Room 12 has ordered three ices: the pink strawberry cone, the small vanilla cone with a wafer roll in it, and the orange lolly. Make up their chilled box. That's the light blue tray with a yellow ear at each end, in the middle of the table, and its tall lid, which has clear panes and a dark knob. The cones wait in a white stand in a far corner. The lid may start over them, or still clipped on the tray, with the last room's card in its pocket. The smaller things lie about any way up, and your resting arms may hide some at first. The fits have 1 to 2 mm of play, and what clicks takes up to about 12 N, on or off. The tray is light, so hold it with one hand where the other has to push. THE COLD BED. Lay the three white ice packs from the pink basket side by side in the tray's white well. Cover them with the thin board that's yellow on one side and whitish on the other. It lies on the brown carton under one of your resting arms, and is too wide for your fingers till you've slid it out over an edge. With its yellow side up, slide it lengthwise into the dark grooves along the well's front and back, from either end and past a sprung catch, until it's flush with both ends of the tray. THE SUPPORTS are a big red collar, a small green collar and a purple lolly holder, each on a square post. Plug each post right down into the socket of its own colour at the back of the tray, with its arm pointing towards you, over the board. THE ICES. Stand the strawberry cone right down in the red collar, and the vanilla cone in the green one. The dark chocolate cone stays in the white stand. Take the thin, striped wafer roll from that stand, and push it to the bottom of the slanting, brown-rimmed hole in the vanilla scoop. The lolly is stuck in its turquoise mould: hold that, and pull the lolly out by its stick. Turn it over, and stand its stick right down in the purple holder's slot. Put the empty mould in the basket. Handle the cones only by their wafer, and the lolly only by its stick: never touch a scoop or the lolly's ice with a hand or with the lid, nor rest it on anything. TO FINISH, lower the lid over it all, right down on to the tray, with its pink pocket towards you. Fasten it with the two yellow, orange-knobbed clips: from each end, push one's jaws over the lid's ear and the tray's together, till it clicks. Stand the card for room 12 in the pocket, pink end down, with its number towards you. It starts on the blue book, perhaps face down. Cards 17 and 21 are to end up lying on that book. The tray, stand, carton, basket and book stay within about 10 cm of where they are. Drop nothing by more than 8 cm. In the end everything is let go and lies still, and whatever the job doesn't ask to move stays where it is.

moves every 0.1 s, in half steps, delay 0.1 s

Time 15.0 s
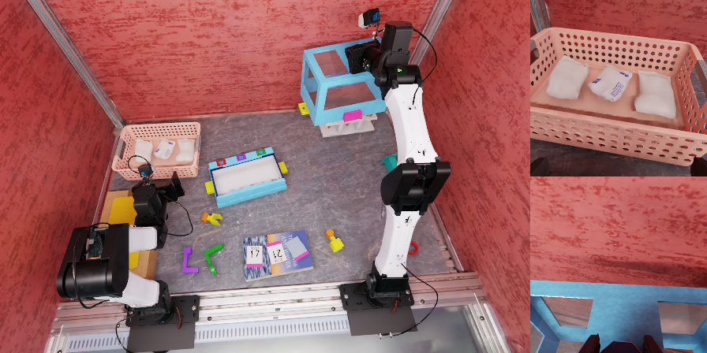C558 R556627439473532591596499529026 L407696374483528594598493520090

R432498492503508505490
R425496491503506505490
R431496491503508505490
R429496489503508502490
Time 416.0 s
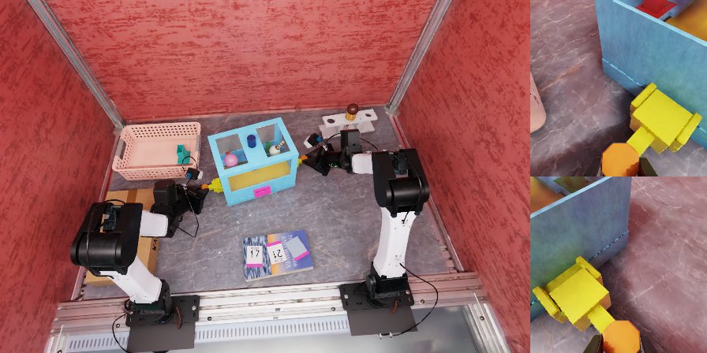C558 R528714402425553541546498589022 L440715372541552575588500453021

R402472434493462525490 L576444502520532485490
R390468423490456528490 L587436500522538482490
R379464411489450532490 L599426497526544480490
R380464409489450532490 L597426498526546480490
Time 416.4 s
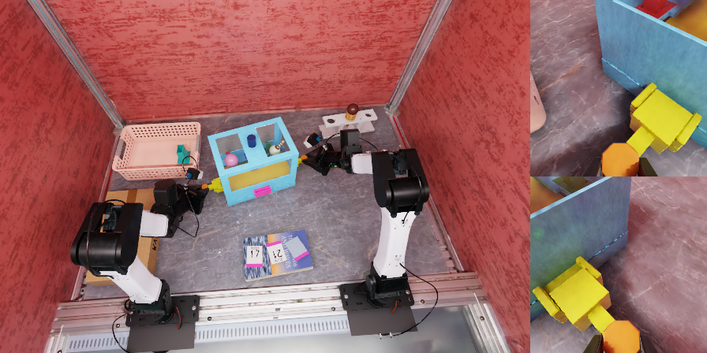C558 R528714402426553541547497588022 L440715372540552575588500453021

R383464412489450532490 L597426498526544480490
R383460406488448534490 L601420496527548478490
R383460406488448534490 L601420496527548478490
R383460406488448534490 L601420496529548480490
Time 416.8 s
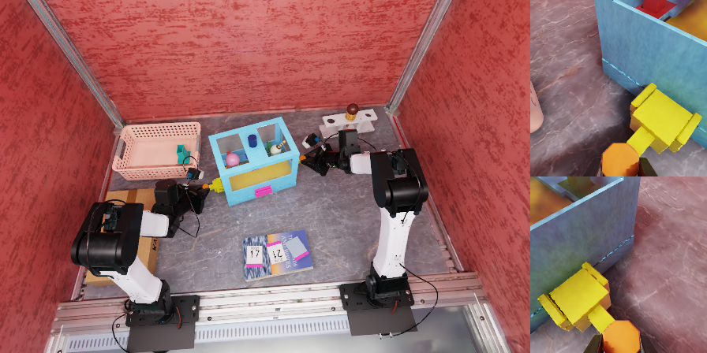C558 R527714402425553540546498589021 L441715372541552575588500453021

R383460406488448534490 L601420496529548480490
R383460406488448534490 L601420496529548480490
R384460408488448534490 L601420496527548478490
R384460408488448534490 L601420496527548478490
R383460406488448534490 L601420496527548478490
R384460408488448534490 L601420496529548480490
R384460408488448534490 L601420496529548480490
R384460408488448534490 L601420496529548480490
R383460406488448534490 L601420496527548478490
R383460406488448534490 L601420496527548478490
R384460408488448534490 L601420496527548478490
R500500500500500500490 L500500500500500500490
hold
R491498495 L506498499
R489498494 L506498499
R489498494499496502515 L506496499501502498515
R489498494499496502515 L507498501501502498515
R499482489499496502511 L502480488501502498511
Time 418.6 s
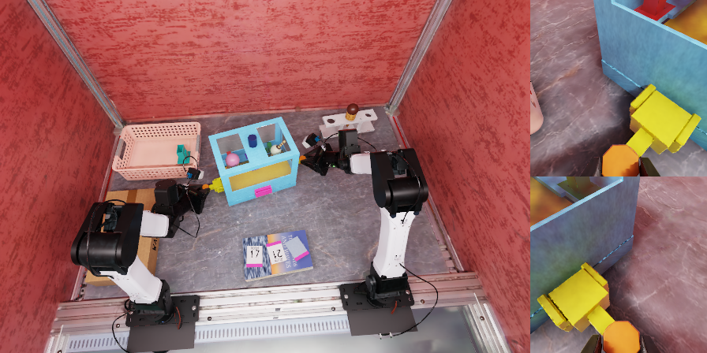C558 R526713403425552541546496589034 L442713373543549576587500451034

R509476476494496501500 L487474474
R525460453492498501500 L479472468490498503500
R536440436492498501500 L477486464485496503500
R539440393483498502505 L478522467476496504500
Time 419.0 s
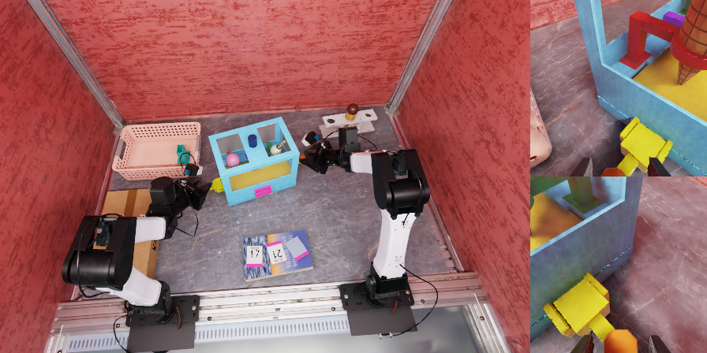C558 R527708401425552541545495589034 L443701372545542579586503449034

R541454359473500499505 L481544472473496504500
R519478326458500498508 L483550476476496504500
R498490314447500496506 L484544482479494504500
R481502316439504493509 L482540483482494503500
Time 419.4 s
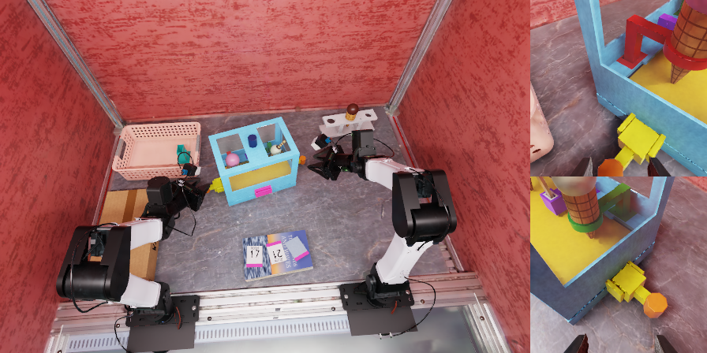C558 R532697382426555539547501588044 L443702371546544577586502448034

R467514317433508488506 L482540483482494503500
R460528319425514481508 L484536485483494505500
R462538324422520476505 L490532487486496504500
R463546325419528466508 L492524491490496503500
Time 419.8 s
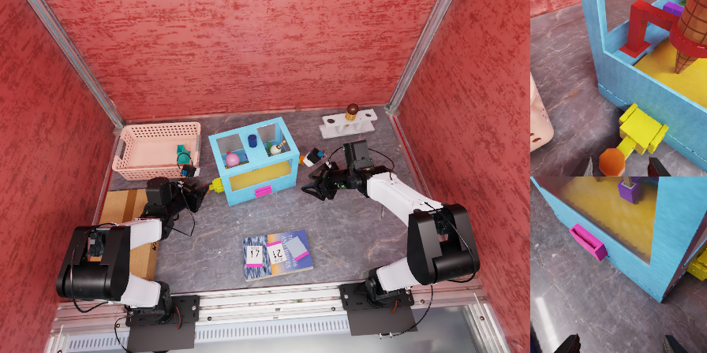C558 R522694358429566524547518587054 L441705369544549575586499449034

R469552321418534455506 L493514497495496503500
R480556320421542442508 L494508501
R495558324425550430505 L498504503
R518548353443556421500
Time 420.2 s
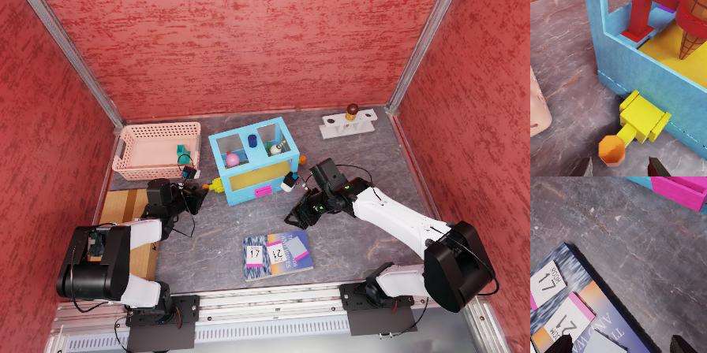C558 R510699331446584503558534574063 L440707368543551575587499451034

R536538381459558416500
R559538419477556420500 L503496502
R575536442489550424500 L503494502
R579526466497540436500 L503494502
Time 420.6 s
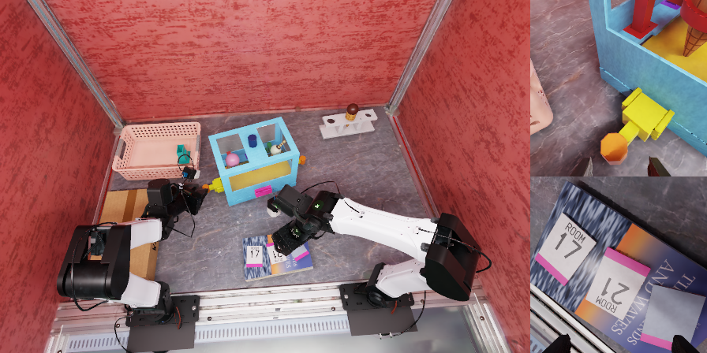C558 R508702316472596498577524559063 L440707368542552575587499451034

R572516481500530449500 L503494502
R562510490502520463500 L502496501
R553508491500514472500 L502496501
R546506491497508478500 L500496503
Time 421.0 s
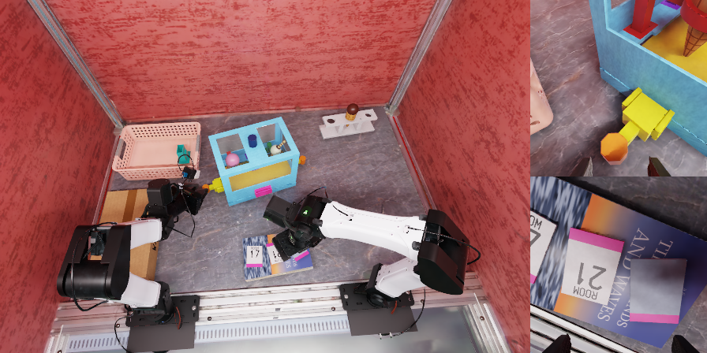C558 R512703314488599502587509549063 L440707368542552575587499451034

R540506491497506482500 L502496501
R537506492497504482500 L500494503
R536506490495502483500 L502496501
R533506491497502485500 L502496501
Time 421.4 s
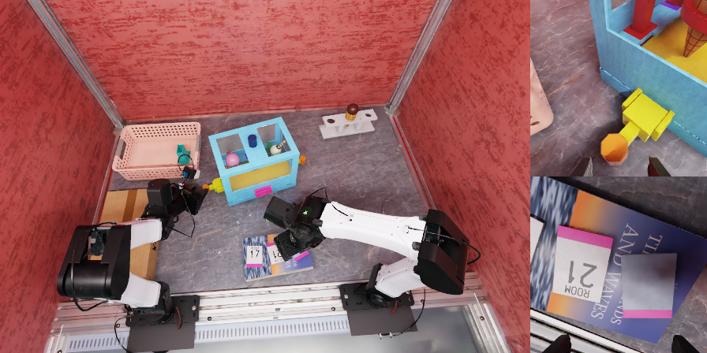C558 R514704314492600502588506547063 L440707368542552575587500451034

R523504493496500489500 L502496501
R517504495498500493500
R510504497
R504502498
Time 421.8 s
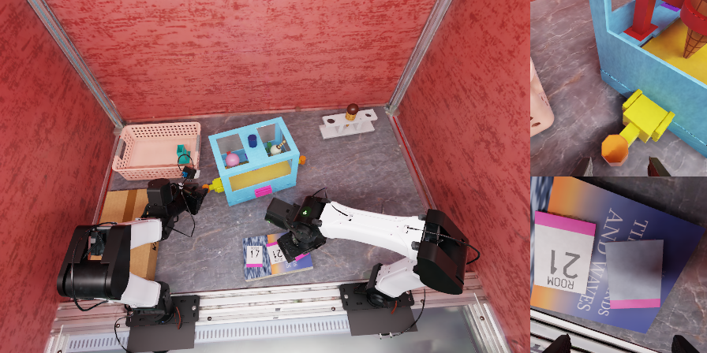C558 R517704313497600501589502546063 L440707369542551575587500451034

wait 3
R503518510500496500500
R505530519501494498500
R504534521501494498500
R499534520500494500500
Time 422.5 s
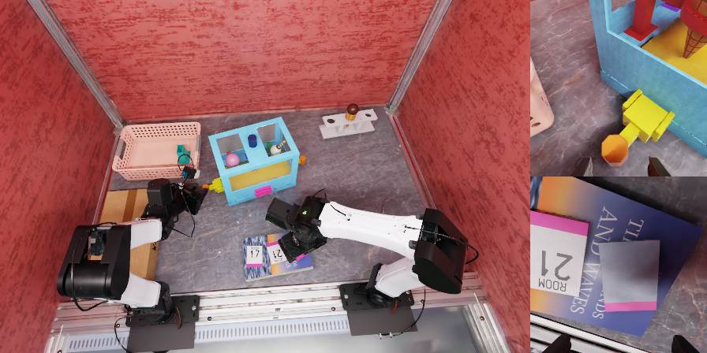C558 R518707314499600500588501547063 L440707369542551575587500451034

R495528516502492501500
R493526512503492502500
R494526511502494504500
R495520509
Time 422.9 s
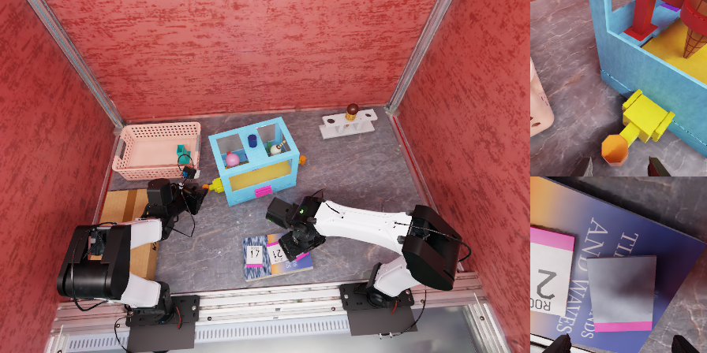C558 R518711316499600501587500549063 L440707369542551575587500451034

R495518509
R494520508
R495522503
R495520503
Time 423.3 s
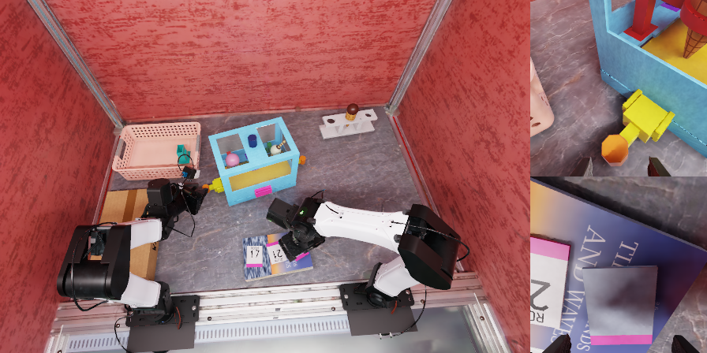C558 R518713317499600501587501549063 L440707369542551575587500451034

R495514503
R495508503
R496506502
R497506500
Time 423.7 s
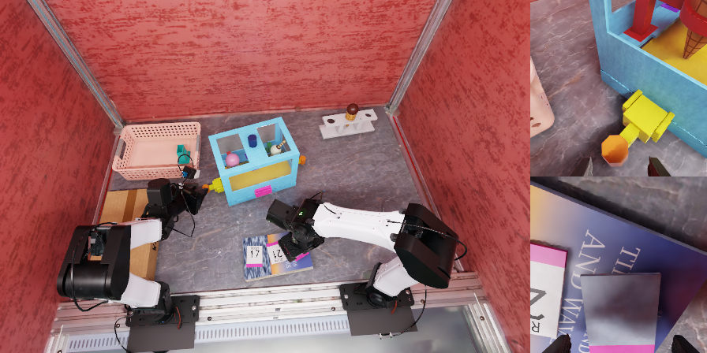C558 R518714317498600501587501549063 L440707369542551575587500451034

R499504502
R499504502
hold
hold
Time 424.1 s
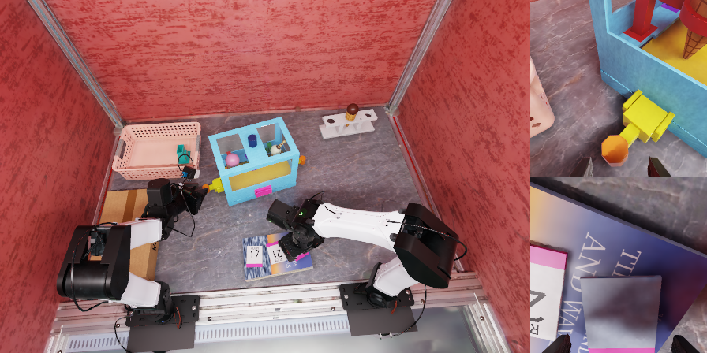C558 R518715317498600501587501550063 L440707369542551575587500451034

hold
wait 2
R500506497
R500512497
R498514499498498499500
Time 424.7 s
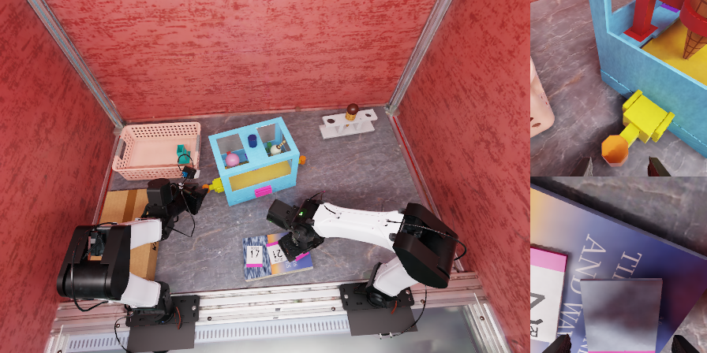C558 R518715317498600501587501550063 L440707369542551575587500451034

R496514499
R494514501
R496512499
R496510499
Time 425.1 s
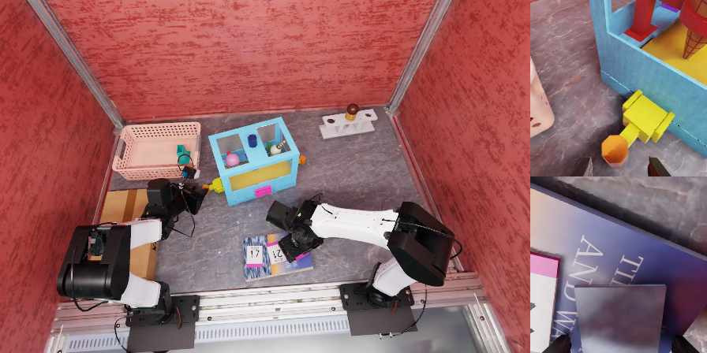C558 R518717317499600500586501551063 L440707369542551575587500451034

R498510499
R498510499500500500495
R498510499500500500495
R498510499500500500493
R502510501501500498493
R503510500501500498493
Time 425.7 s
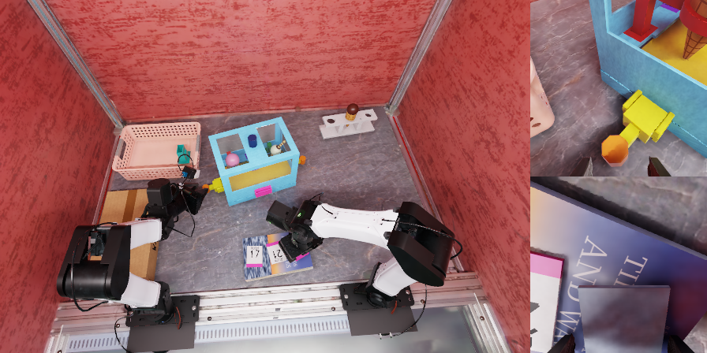C558 R517717317498600500586502551055 L440707369542551575587500451034

R501510498501500498493
R501510498501500498493
R503510500501500498493
R503510500500500497493
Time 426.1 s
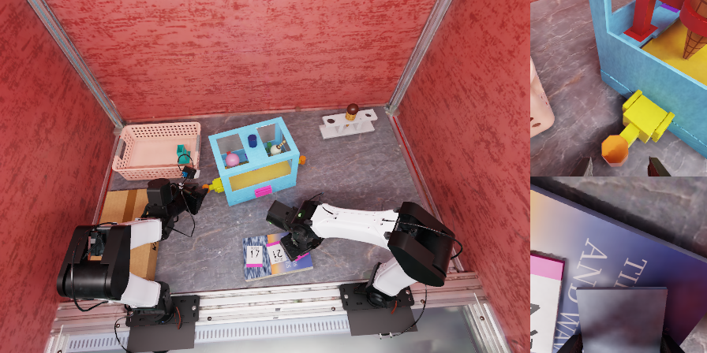C558 R517717317498600501586502551048 L440707369542551575587500451034

R504510498500500497493
R504510498500500497495
R504510498500500497506
R504510498
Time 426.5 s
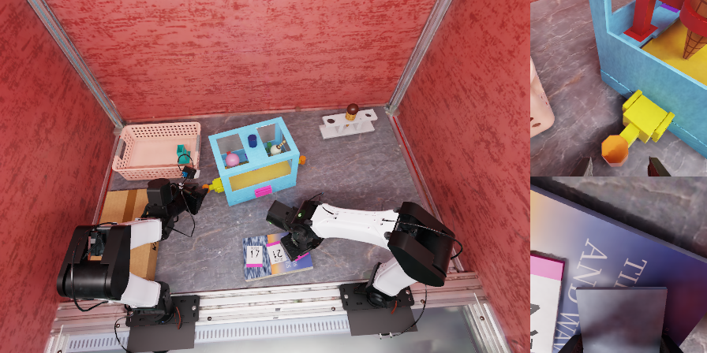C558 R517717317498600501586502551047 L440707369542551575587500451034

R502510497
R502510497
R504510498
R504510498
R504510498
R504510498
R504510498
R504510498
R504510498
R504510498
R502510497
R502510497
R502492497 L498498480500504497506
R501474498500500500500 L496496461501506496506
R496450502502496507500 L511490422502516494514
R491426505506492515500 L526494390502522491511
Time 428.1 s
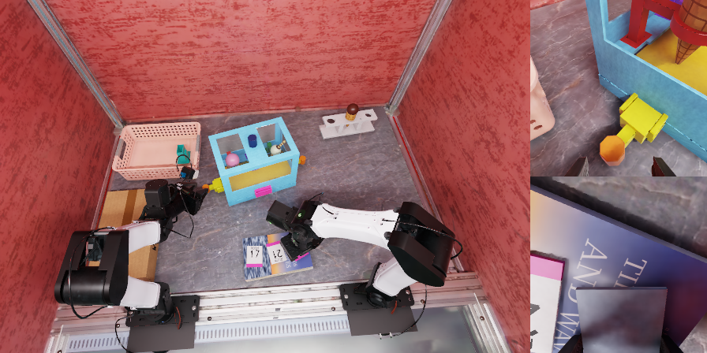C558 R518717317498600500586501551047 L440703365545548576586500449045

R472416516517478537500 L555490377502534488515
R460420527526468554500 L576488376501540486510
R450434534533458567500 L596486387502550481515
R443448539537450573500 L609488390502556478511
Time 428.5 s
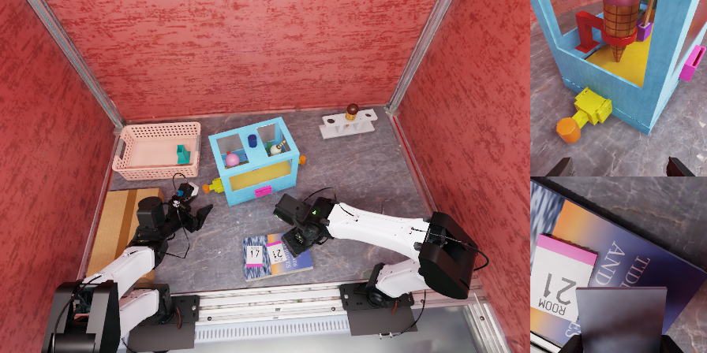C558 R515708319481598507580511559047 L448697350558539572578500437061

R427450547540444578500 L609490408502562476515
R411442554545440585500 L611486422504568473510
R401436557550438588500 L600478452511570468506
R397430556553436594500 L591476470515570466500
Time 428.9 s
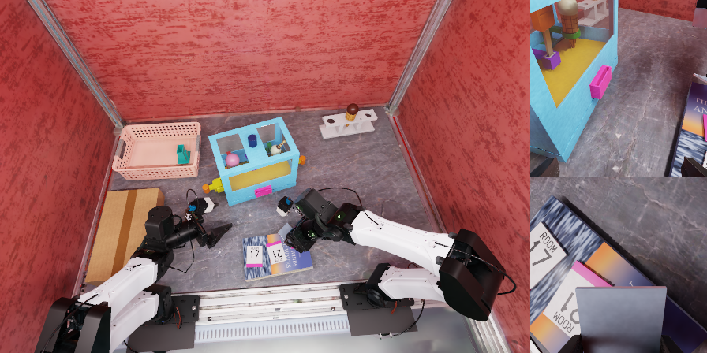C558 R511706325449585512560525576047 L465694337582529550553495415078

R396430553556434596500 L570468492521564468500
R399430550558434597500 L555450508531558468500
R405430542558434597500 L538440513535546472500
R410422538562436598500 L525460504527536478500
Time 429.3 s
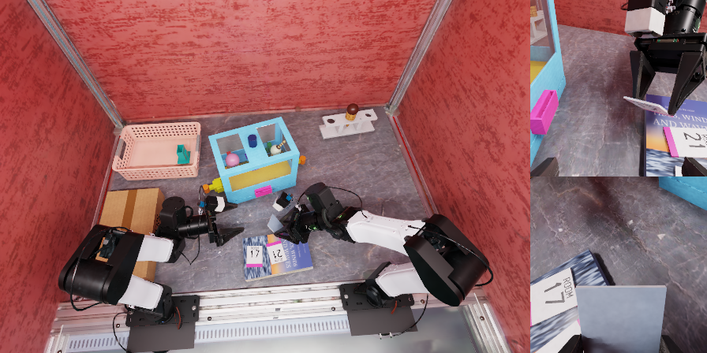C558 R499708333417555506525529592047 L476694338597514521522492403078

R425418530562442593500 L513476490516524487500
R438416523559448586500 L506488489509514492500
R456418513552458572500 L502494491504508495500
R467418509545466559500 L501502496
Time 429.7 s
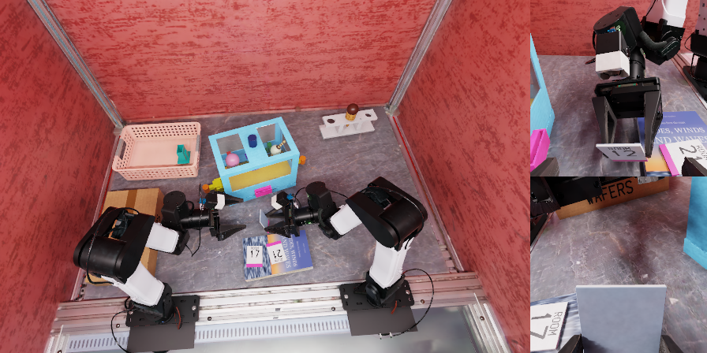C558 R492709337404527495500520598047 L478690337599507513513500401078

R478416505538476543500 L500508497
R485428503528484530500 L500508500
R490448500516490518500 L499508502
R492464504511494512500 L499506502
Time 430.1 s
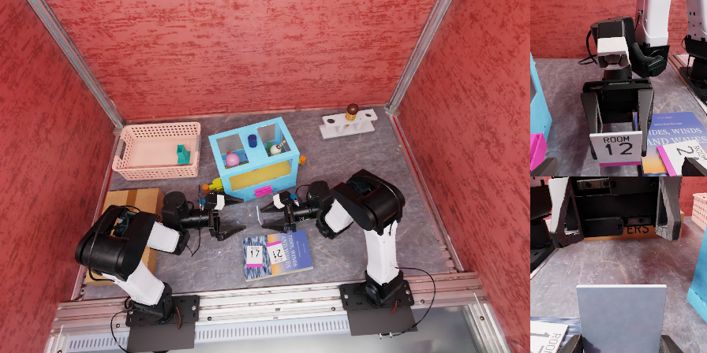C558 R489702337401511487487504599047 L478690336599506511511499401078

R493472505507496508500
R492476507507498508500
R493478505505498507500
R498486503
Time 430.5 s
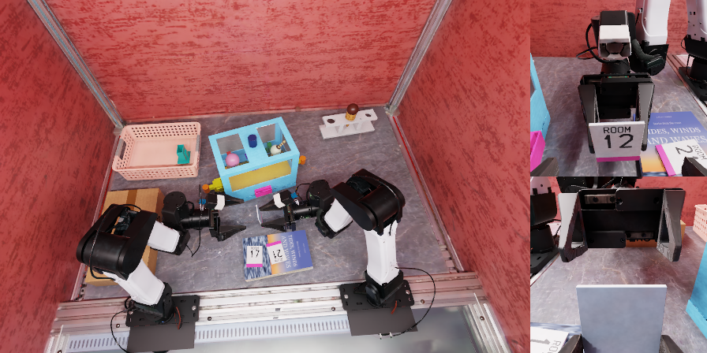C558 R489700338401508486486502599047 L478691336599506511511499401078

R499492502
hold
hold
hold
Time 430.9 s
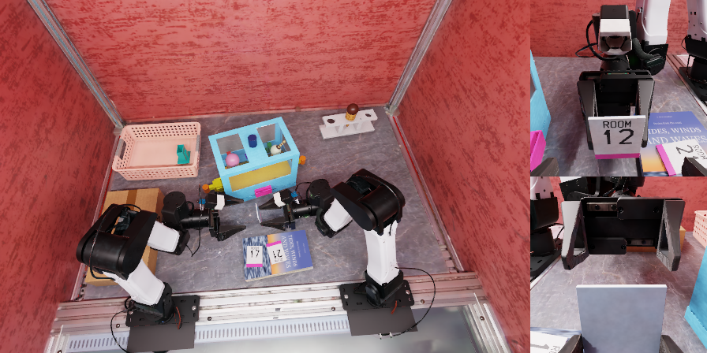C558 R488698338401507485485501599047 L478691337599506511511498401078

L512498502499496502492
L526498503498494503491
L538498507498492503494
L541496510499492502500
L530496514499490502500
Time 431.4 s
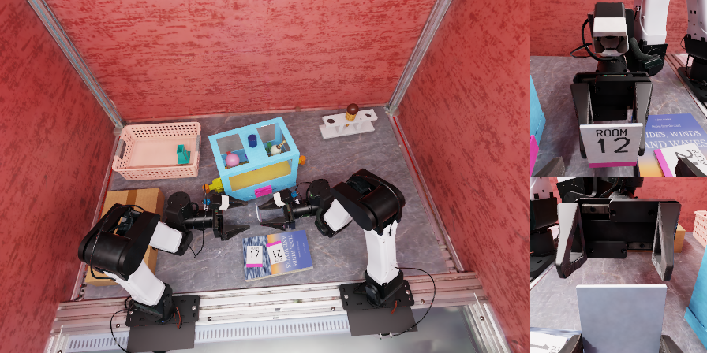C558 R488698338401507485485501599047 L482691336599507510510498401070

L523498516499490502500
L520502513499492502500
L521502512499494502500
L515504510
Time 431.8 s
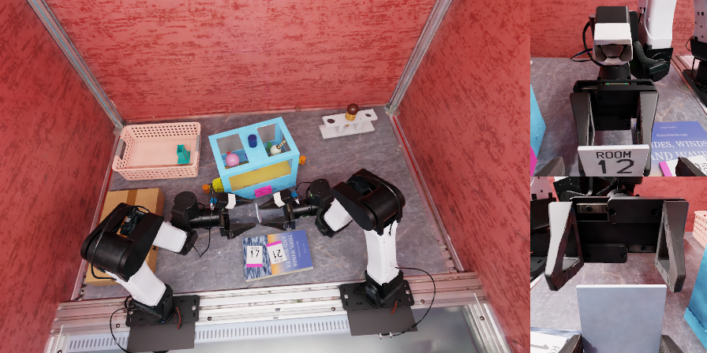C558 R488698338401507485485501599047 L486690337599507512512498401070

L517502508
L517504508
L521504506
L515502507
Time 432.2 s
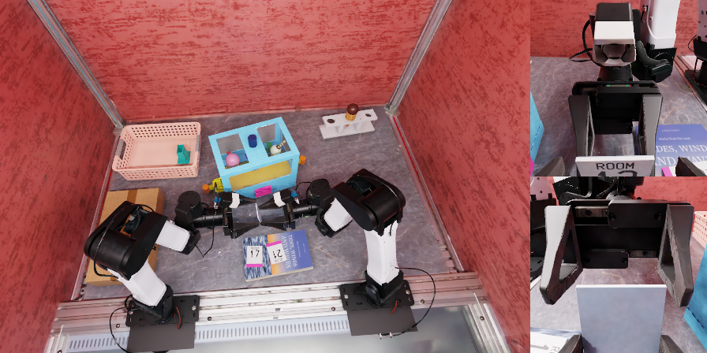C558 R488698338401507485485501599047 L488691338599508512512498401070

L508500506
L505498507
L503500505
L505500504
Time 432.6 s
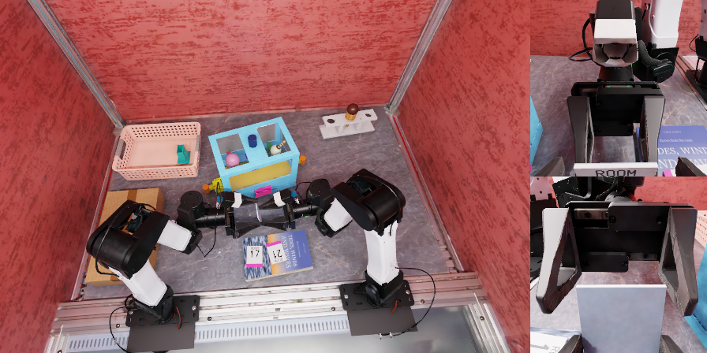C558 R488698338401507485485501599047 L489691338599508513513497401070

L505500504
L503498502
hold
hold
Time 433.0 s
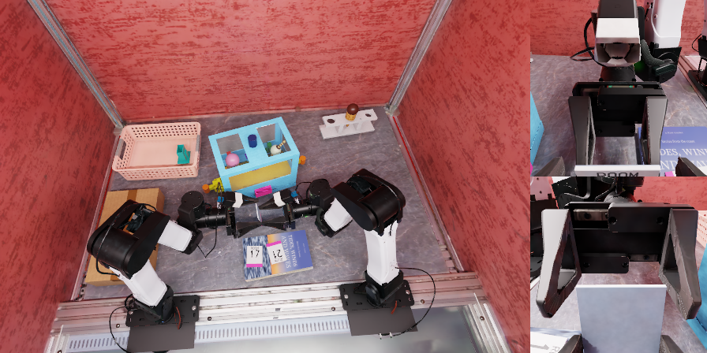C558 R488698338401507485485501599047 L489691338599508514514497401070

hold
hold
L500498500501500498495
L500498500501500498495
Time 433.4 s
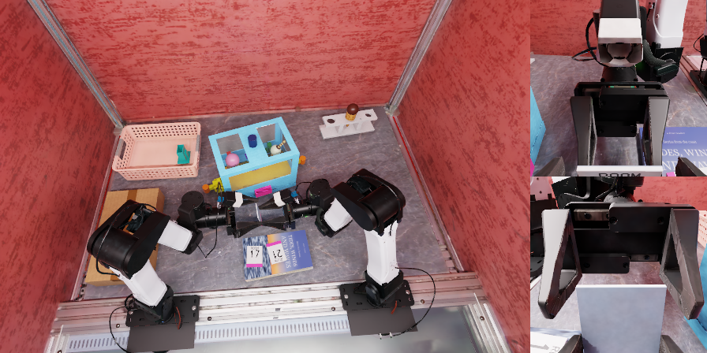C558 R488698338401507485485501599047 L490691339599508514515498401069

L500500500500500500493
L500502500500500500493
L498504499499500502493
L500504497499500502493
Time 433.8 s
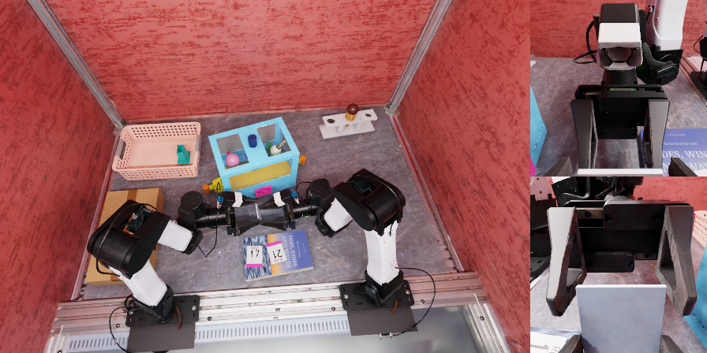C558 R488698338401507485485501599047 L490690339599507515515498401059

L500504500499500502493
L500504500499500502493
L498504499499500502493
L498502499497500500493
